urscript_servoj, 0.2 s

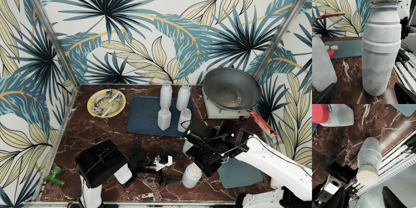R joints 58 79 89 -91 1 106, 131 -104 237, 7 12 -99, -74 -66 -13, 58. L joints -48 108 21 77 44 9, 160 -45 90, -3 -99 -12, -100 3 0, 89. Camera -97 51 884, 61 -1 -79, 0 -100 1
servoj([1.0114, 1.3830, 1.5523, -1.5855, 0.0110, 1.8474]) # right
rq_move(93) # right
servoj([-0.8457, 1.8887, 0.3708, 1.3404, 0.7592, 0.1499]) # left
rq_move(5) # left

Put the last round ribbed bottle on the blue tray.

rq_move(92) # right
servoj([-0.8559, 1.8980, 0.3818, 1.3392, 0.7569, 0.1500]) # left
rq_move(3) # left
